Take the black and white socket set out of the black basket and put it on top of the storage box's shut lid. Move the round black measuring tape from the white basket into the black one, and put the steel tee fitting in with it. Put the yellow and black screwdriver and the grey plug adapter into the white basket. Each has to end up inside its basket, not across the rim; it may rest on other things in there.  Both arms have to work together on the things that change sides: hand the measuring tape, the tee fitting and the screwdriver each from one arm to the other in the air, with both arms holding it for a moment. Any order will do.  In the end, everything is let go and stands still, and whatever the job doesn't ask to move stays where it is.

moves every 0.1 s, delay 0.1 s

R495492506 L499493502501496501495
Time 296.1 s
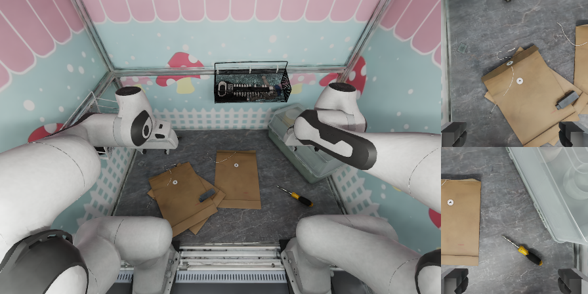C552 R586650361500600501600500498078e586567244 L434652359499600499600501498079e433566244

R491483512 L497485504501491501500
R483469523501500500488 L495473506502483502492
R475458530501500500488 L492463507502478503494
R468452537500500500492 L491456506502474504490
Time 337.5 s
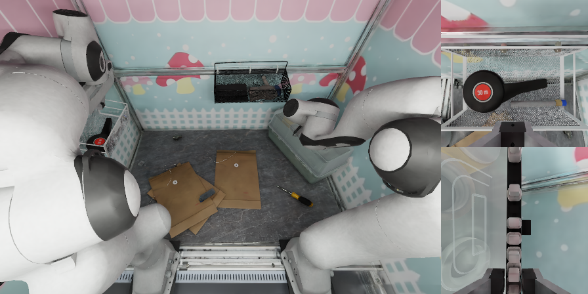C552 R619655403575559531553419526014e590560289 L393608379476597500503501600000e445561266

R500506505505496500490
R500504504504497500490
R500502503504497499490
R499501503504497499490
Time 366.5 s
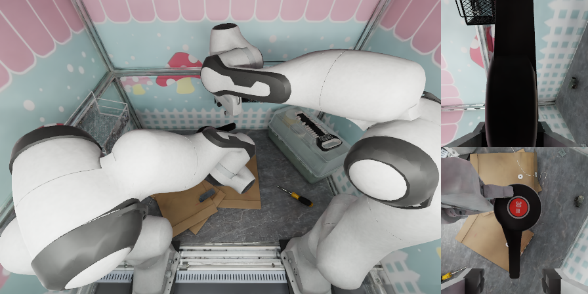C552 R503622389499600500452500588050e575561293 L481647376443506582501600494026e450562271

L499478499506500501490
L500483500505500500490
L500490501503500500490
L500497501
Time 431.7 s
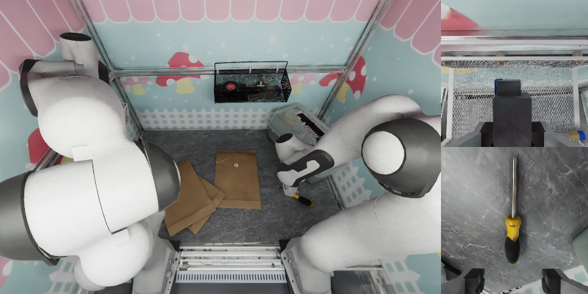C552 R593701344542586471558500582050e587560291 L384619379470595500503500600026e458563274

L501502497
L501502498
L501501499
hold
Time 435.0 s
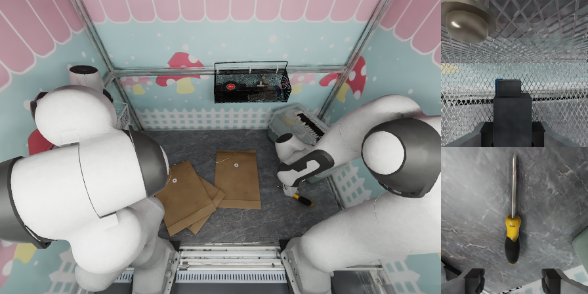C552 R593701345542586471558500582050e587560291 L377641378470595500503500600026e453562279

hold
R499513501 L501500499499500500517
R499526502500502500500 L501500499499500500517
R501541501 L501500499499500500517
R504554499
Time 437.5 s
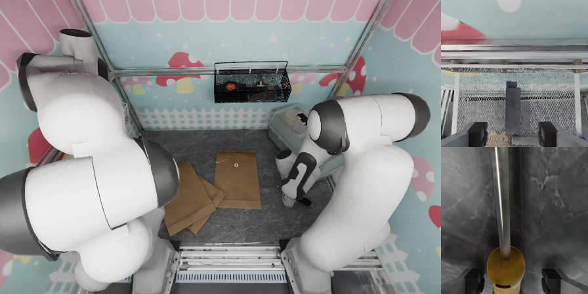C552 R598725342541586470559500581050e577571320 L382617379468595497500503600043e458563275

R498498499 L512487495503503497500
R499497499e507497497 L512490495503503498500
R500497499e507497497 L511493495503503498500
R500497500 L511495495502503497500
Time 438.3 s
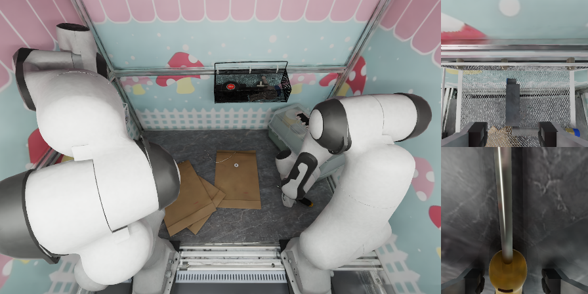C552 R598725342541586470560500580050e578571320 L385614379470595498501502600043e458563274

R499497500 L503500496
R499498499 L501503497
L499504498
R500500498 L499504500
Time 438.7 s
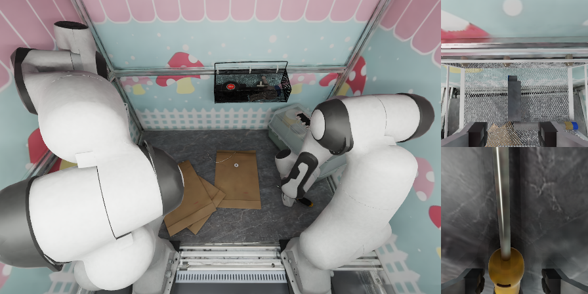C552 R598724342541586470559500581050e578571319 L386613377470595500503501600043e460564272

R500500497 L498502501
R500500497 L499500502
R500500497 L499499503
R500500498 L499499503
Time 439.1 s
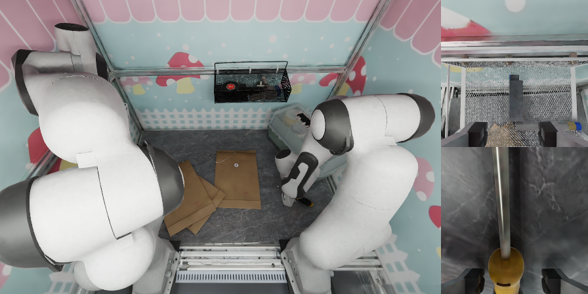C552 R598724342541586470559500581050e578571319 L386614377470596499502502600043e460564272

L499499503
L499499502
L499500502
hold
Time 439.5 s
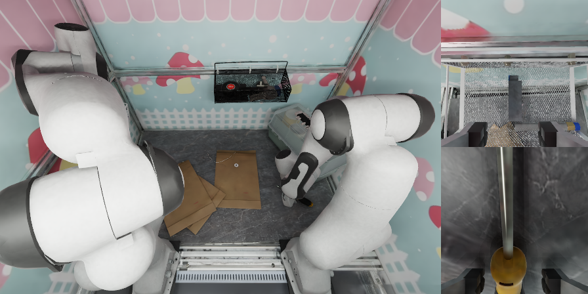C552 R598724342541586470559500581050e578571319 L386613377470595500503501600043e460564272

hold
R500500500501501501460
R500500500501501500460
R500500500501501500464
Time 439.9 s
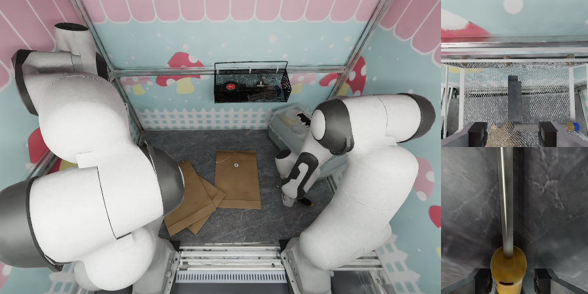C552 R598724342541586470559500581029e578571319 L386613377470595500503501600043e460564272

R500501500500501500478
R500501500500501500478
R500501500500501500478
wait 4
R495489499 L508500501501504498500
R492478499 L516499501502507497500
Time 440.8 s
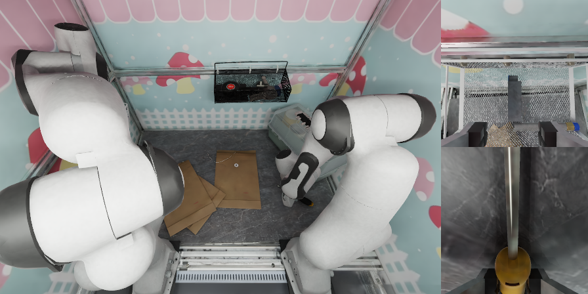C552 R598724342541586470560499580022e579570318 L386613377470595500503501600043e460564272

R487464498 L530498501504514494500
R482453496 L542497500506518492500
R474449497499500504490 L546496496507520491500
R468449498498500507490 L546495493507520492500
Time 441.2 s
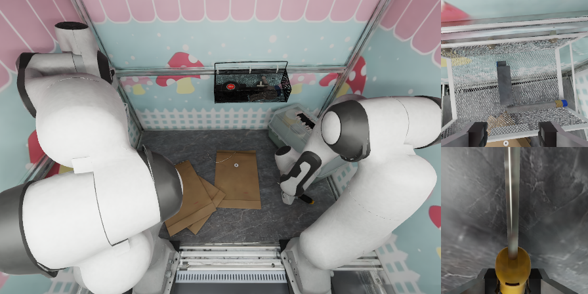C552 R596716342541586470562498579022e581566310 L394613380478597506516497599043e460564269

R468457498497500508490 L538496490506517494500
R464464500496500510490 L534496490506515495500
R460469502494502512490 L532498491506514495500
R456472504493502514490 L533498492506515495500
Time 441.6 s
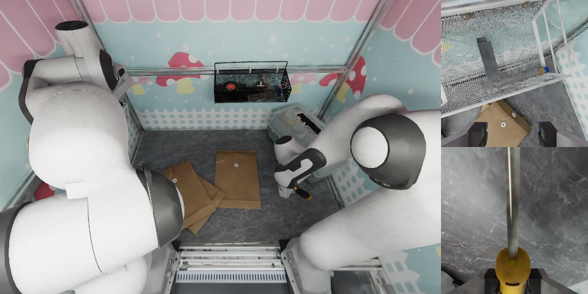C552 R587704343534589468564503577022e585561295 L405612380489598515532489594043e460566262

R464478506494501511490 L526499492505512496500
R462477510494501511490 L526498492505512496500
R460475511494502512490 L528498492505512495500
R454472512493502513490 L531498493505514494500
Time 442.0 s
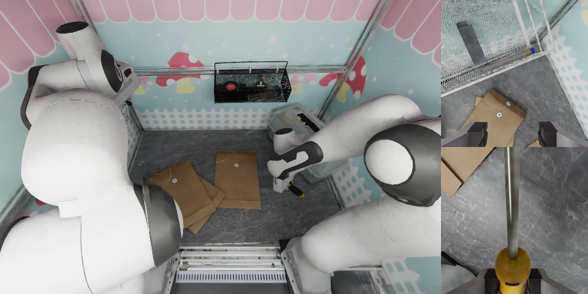C552 R578698344522591464567513573022e586560289 L414612380497598520543483589043e460567258

R462476510494501511490 L525498492504511496500
R460475510495501512490 L526498492504512496500
R458474510494502513490 L528498492505512495500
R453471510494502515490 L532498492505514494500
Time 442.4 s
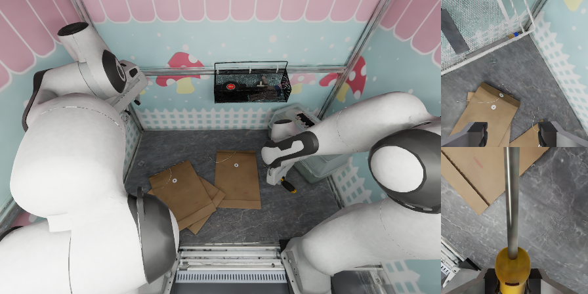C552 R568691348511591460568523569022e586560287 L421611380505597524552477582043e459567255

R460476509495501512490 L526499491504511496500
R459475510495501513490 L526500491504512496500
R457474510495502515490 L527501491505513495500
R452471511495502517490 L530501492505514494500
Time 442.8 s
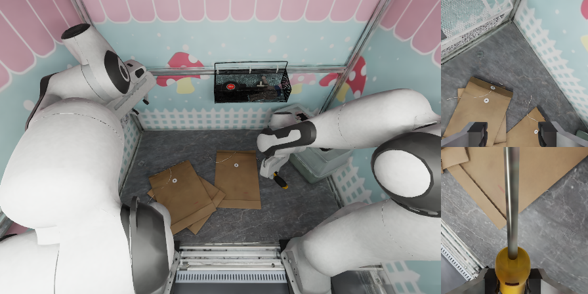C552 R558685351498590457569533565022e586560286 L429611380513596526560471574043e457567252

R460476509496501514490 L524501492505511495500
R459474510496501515490 L525502493505512495500
R457473510496502516490 L527504494506513494500
R453471512496503518490 L530505495506515493500
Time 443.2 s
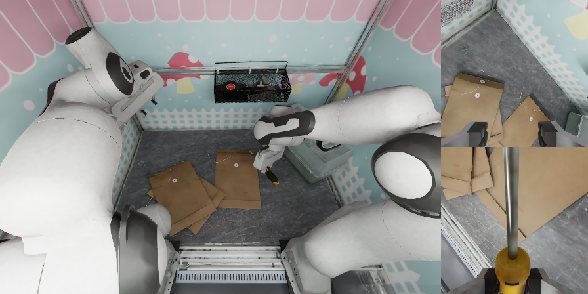C552 R549678354484588455567543561022e586560286 L437611380523593527567465565043e455567250

R451469514497503520490 L533508495506516493500
R451468515498503521490 L534510496506517493500
R454470514498503520490 L532511498506516493500e481499492
R455471514499504520490 L532513499506517492500e479497496
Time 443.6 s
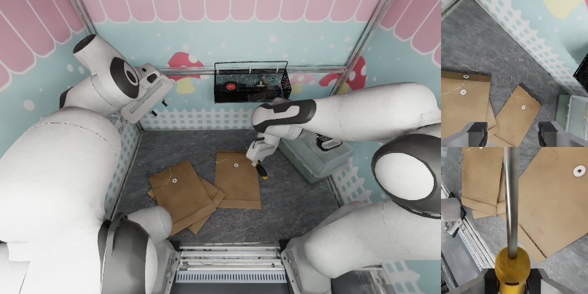C552 R537670358467583456562555556022e586560286 L447613380534590528573456552043e452567248

R454470515499504521490 L534514501506518491500
R459473513499503520490 L530514503505516492500
R458472514499503520490 L531516505505517492500
R456472515500504521490 L533517507505518492500
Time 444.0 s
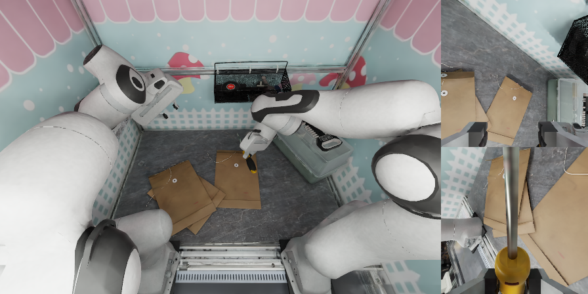C552 R526662362449576459556565552022e586560286 L456616380545585527577448537043e447567247

R460475514500503519490 L529515506504516492500
R462478513500502518490 L533517507504518491500
R464480513500502517490 L538518507505520490500
R472486510500500513490 L543520508506523489500
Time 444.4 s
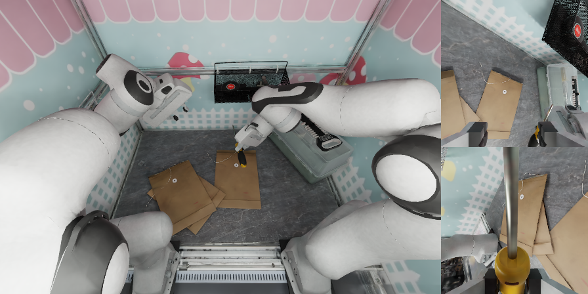C552 R517655365435567464548573549022e586560286 L465620381556580522577440521043e443565251

R479492507500499509490 L546521509507524489500
R485497505500497506490 L546522509507524489500
R486499505500497505490 L544519510507523489500
R487500504500497504490 L533513510505518492500
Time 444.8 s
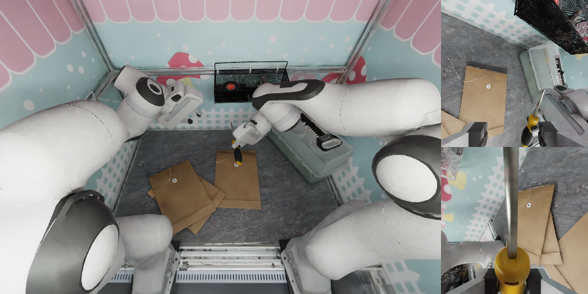C552 R515652366430563466544575548022e586560286 L478626382569571513572431499043e439562258

R487500504499497504490 L529510510504515493500
R488501504499498503490 L525507510503514493500
R492503505 L524505508503513493500
R496503504 L522504506503512494500
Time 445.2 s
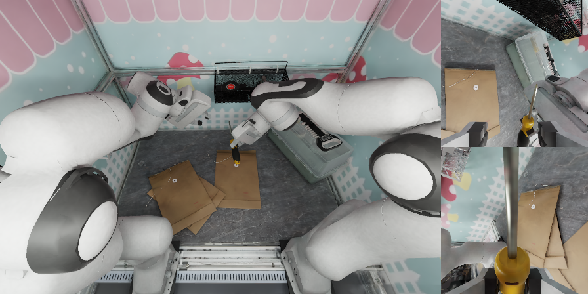C552 R512652366429561464541577549022e585560288 L486630383574566506567427485043e438560266

R499502502 L518503505502510495500
L516502504501509495500
R501498499 L515501503500509495500
R501497498 L514500502500509495500
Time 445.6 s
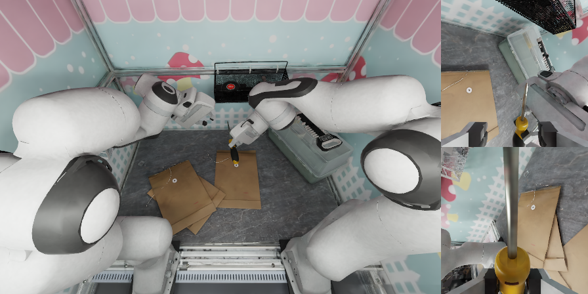C552 R511653368429560463541577549022e583560290 L491632384577564503563425478043e437560271

R501497498 L514501503501508495500
R501498498 L514501503501508495500
R501498498 L512501502500507496500
R501498498 L510499502500506497500
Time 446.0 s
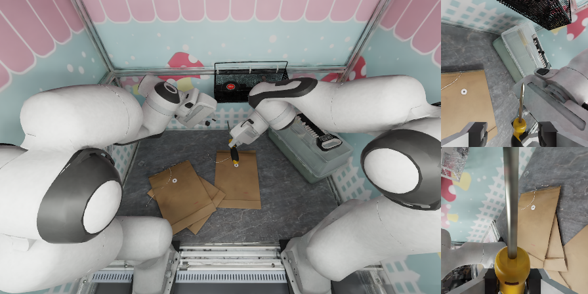C552 R511653368429560463540577549022e583560290 L493633385579562499560424474043e437560274

R501498498 L507498502499504497500
R501498498 L506497501499504497500
R501498498 L505497501499503498500
R501498498 L505497500499503498500
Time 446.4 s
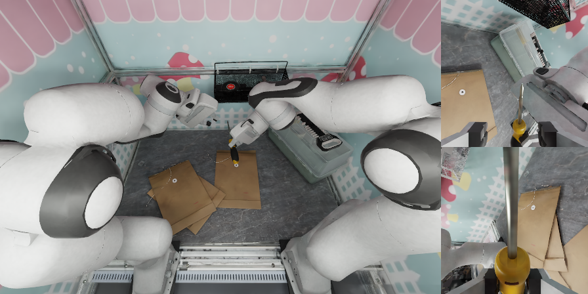C552 R511653368429560463540577549022e583560290 L494633385579561498559424473043e437560275

R501498498 L504498501500503498500
R501499498 L503499501
R501500498 L502500501
R501501498
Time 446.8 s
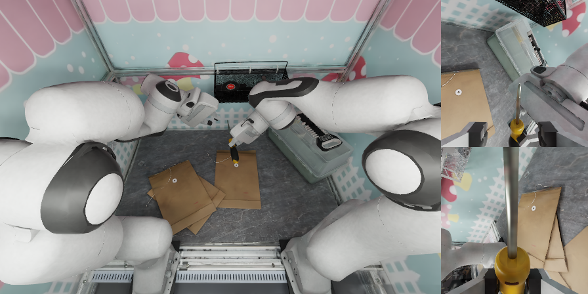C552 R511652368429560464540577549022e584560290 L495633385580560496557423471043e437560276

R501501498
R501501498
hold
hold
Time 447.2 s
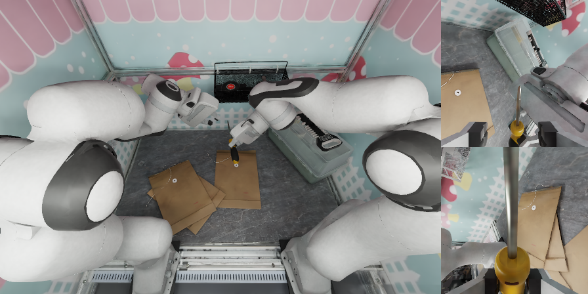C552 R511652367429560464540577549022e584560289 L496633385580560495556422471043e437559277

hold
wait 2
L509503499
L518507499501500501500
L527513499
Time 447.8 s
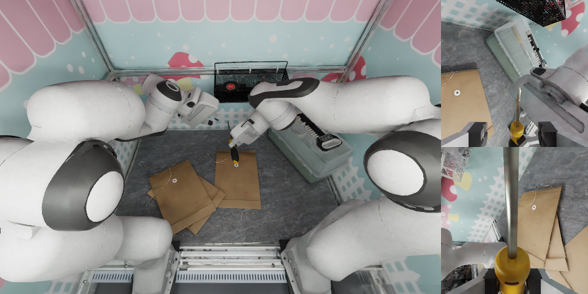C552 R511652367429560464540577549022e584560289 L496633385580559495556422471043e437560277

L531518500503500502500
L528519502503499502500
L523520502502499502500
L517518503
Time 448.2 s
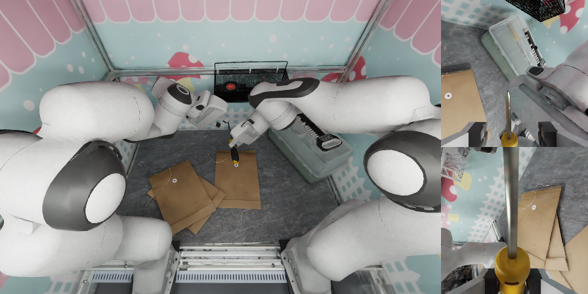C552 R511652367429560464540577549022e584560289 L505635384580559495555423469043e438560279

L513516503
L510513504
L509511504
L508510504
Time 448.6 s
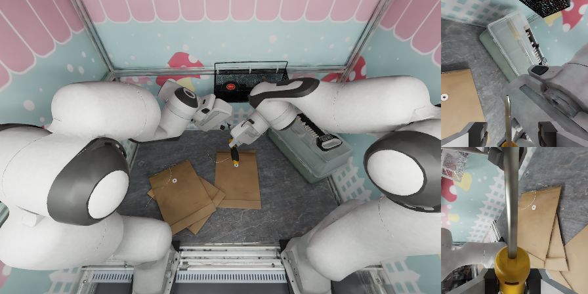C552 R511652367429560464540577549022e584560289 L509639384580559495555423470043e439560281

L509510504
L509511504
L510511504
L508510504
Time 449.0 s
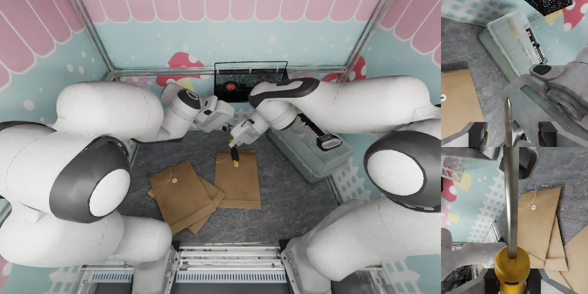C552 R511652367429560464541577549022e584560289 L511640384580559495556423470043e439560283

L506507504
L504505504
L503504505
L502504505
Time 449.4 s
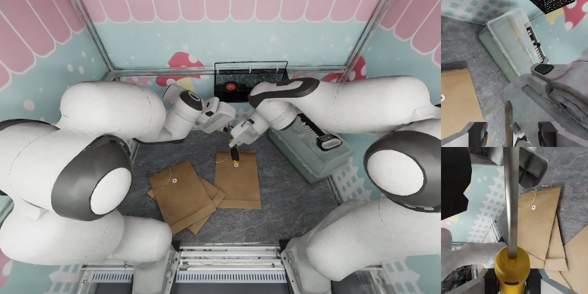C552 R511652367429560464541577549022e584560289 L512642384580560495556423470043e440560283

L502504505
L502504503
L502503502
L501501502
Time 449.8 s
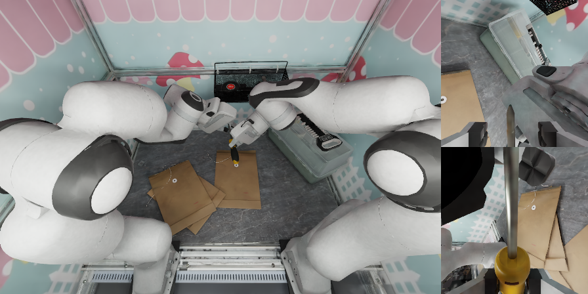C552 R511652367429560464541577549022e584560289 L512642384580560496557424469043e440560284

hold
hold
hold
hold
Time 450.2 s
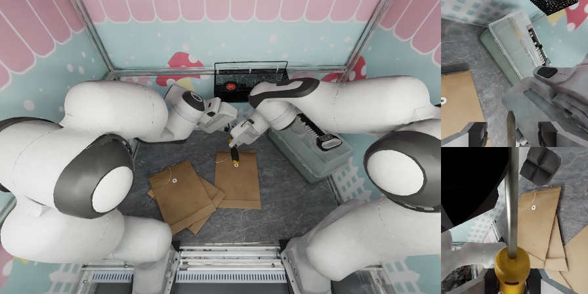C552 R511652367429560464541577549022e584560289 L513643385580561497557424469043e440560284

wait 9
L500500499500500500460
L500500499500500500460
L500500499500500500474
L500500499500500500494
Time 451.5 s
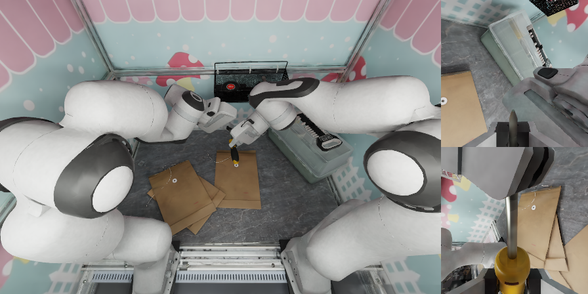C552 R511652367429560464541577549022e584560289 L513643385580561497557424469006e440560284

L500500499500500500494
L500500498500500500494
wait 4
R500500500500499500540
R500500500500499500540
R500500500500499500538
R500500500500499500516
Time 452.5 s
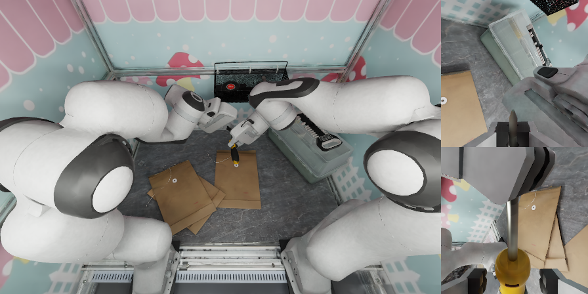C552 R511652367429560464541577549055e584560289 L513643385579561497557424469006e440560284

L498499500
L498498501
L498498501
L498498500
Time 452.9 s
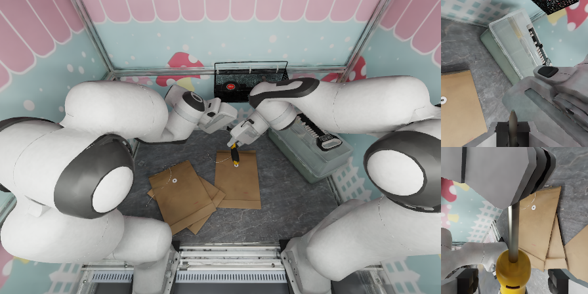C552 R511652367429560464541577549060e584560289 L513643385579561497557424469006e440560284

L499498500
R508494504
R516487509
R528480513
R537474514
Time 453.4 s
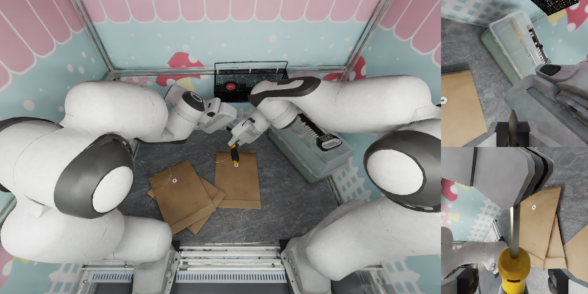C552 R513651368429560463540577549060e584560289 L513643385579561497557424470006e440560284

R532477511
R531478506 L488494502
R530481501 L477489503
R522487498 L466484504499500502494
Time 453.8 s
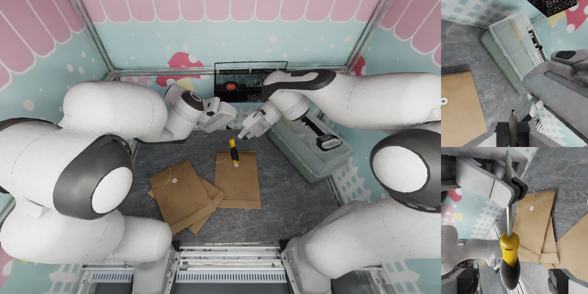C552 R522645372429560463539577550060e587560287 L512642385580560498557424470006e440560284

R514491498 L458481503499500505494
R507496498 L457481502498500507494
R503499497 L457480500496498512494
R502500497 L457479498494496516494
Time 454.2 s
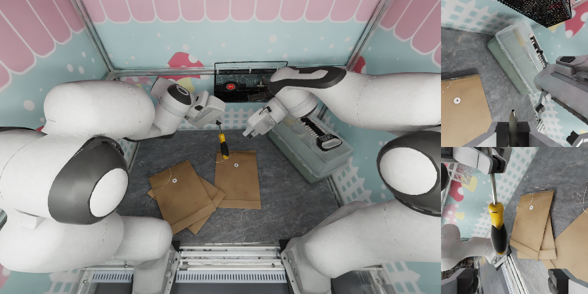C552 R526642372429560464539577550060e589560286 L500636388578562499559425469006e438560280

R502500497 L465481498494495517494
R502499497 L464480499494494518494
R502499498 L462480500494493520494
R501499498 L467483500494494518494
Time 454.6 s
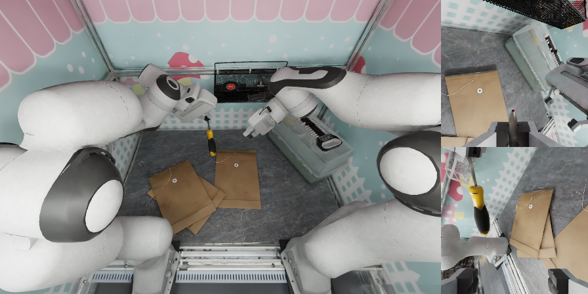C552 R527642372429560463540577549060e589560285 L488631388568574501571435474006e438560273

R500499498 L464481501494493519494
R499500498 L462480502494493520494
R499500498 L466483502494493518494
R499501498 L464481503494493519494
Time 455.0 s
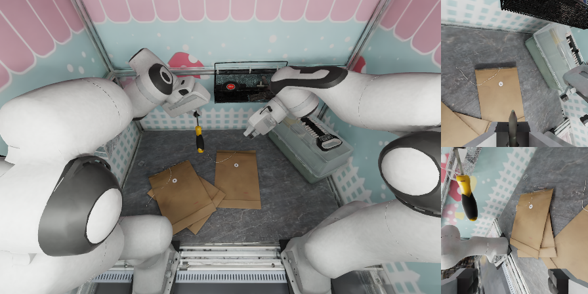C552 R527642372429560463540577549060e589560285 L477625388554584502583447481006e438560269

L462481502494492520494
L467483503495493518494
L465481503495493519494
L462480503494492521494
